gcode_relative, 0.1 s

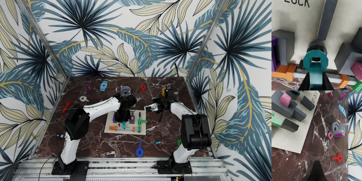R 373 -175 102, 38 68 -63, 73 19 65, 0. L 268 7 55, -6 -1 -100, 17 -99 0, 20. Camera -113 -65 890, 62 -1 -79, -1 -100 1

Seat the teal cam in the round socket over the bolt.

T2 G91 G1 X0.0 Y0.0 Z0.0 A0.0 B0.0 C0.0 S7.0
